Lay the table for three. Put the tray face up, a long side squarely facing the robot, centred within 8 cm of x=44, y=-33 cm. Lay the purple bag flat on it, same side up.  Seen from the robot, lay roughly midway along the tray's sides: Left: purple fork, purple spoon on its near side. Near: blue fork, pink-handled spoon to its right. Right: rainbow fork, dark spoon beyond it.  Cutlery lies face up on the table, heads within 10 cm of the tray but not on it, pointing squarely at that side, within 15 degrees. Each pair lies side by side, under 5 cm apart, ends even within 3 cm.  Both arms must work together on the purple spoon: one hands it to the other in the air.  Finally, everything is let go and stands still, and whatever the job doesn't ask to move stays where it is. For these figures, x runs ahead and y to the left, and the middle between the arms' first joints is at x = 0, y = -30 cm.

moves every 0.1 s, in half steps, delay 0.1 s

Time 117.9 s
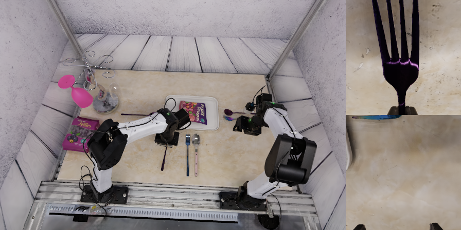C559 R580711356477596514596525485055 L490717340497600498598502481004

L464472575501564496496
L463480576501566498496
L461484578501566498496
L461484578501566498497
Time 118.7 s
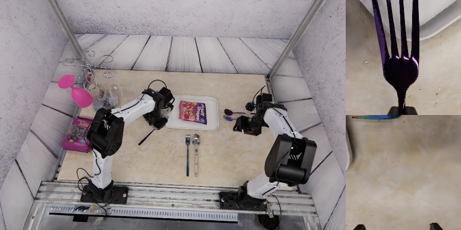C559 R580711356477596514596525485055 L476717364498600498573500432004

L461482578501566496496
L459482575501566498496
L459482575501564498496
L458484575499564497496
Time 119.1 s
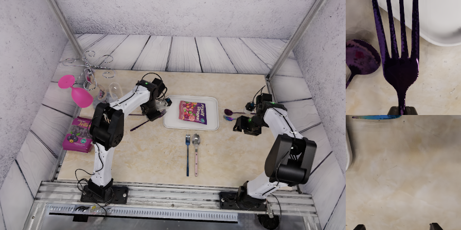C559 R580711356477596514596525485055 L470717376498600499551500414004

L456486572499564497496
L456488572499564497496
L456492568499564497496
L459502563499560497496
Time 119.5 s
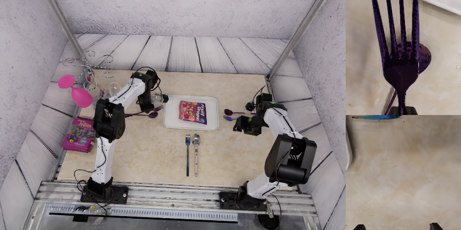C559 R580711356477596514596525485055 L463718389498600500525500403004

L463508551497554497496
L471508537497544497496
L485512520497530497496
L493512508499518496496
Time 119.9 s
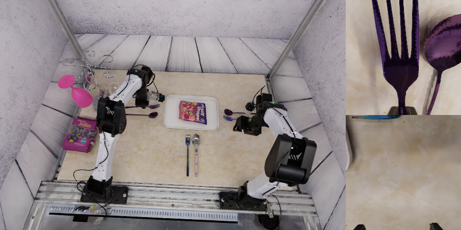C559 R580711356477596514596525485055 L457723398497600499502499400004

L499510504499510496496
L501512504502506494496
L499510508502504494496
L501510509502502494496
